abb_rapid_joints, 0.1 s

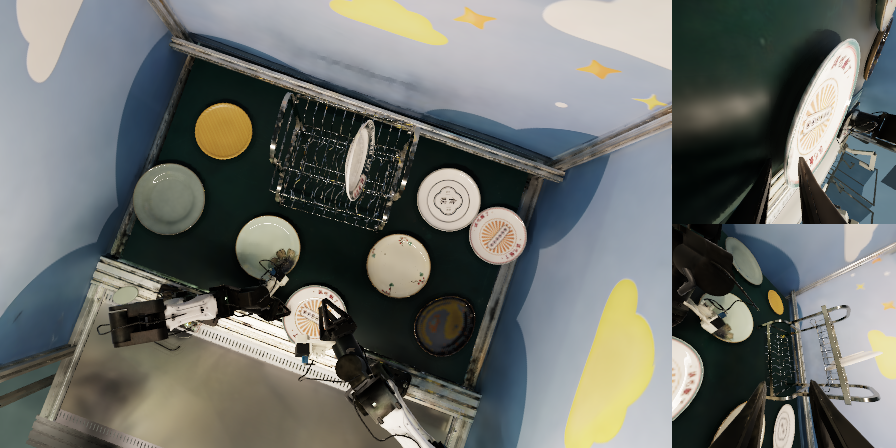R joints 60 37 44 -27 9 -61, 164 -85 295, 62 71 -35, 53 -5 85, 45. L joints -61 80 15 16 23 -68, 82 26 21, -4 -72 -70, -1 -70 72, 27. Camera 292 -72 1457, 7 3 -100, 34 -94 0
T_ROB_R: MoveAbsJ [59.7,37.1,43.8,-26.7,9.3,-61.2], vmax, fine, tool0;
T_ROB_R: g_MoveTo 45.0;
T_ROB_L: MoveAbsJ [-60.9,79.7,15.2,15.8,22.7,-68.1], vmax, fine, tool0;
T_ROB_L: g_MoveTo 27.3;

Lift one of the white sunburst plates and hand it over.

T_ROB_R: MoveAbsJ [60.0,38.2,41.3,-33.2,8.9,-60.8], vmax, fine, tool0;
T_ROB_R: g_MoveTo 44.7;
T_ROB_L: g_MoveTo 27.5;
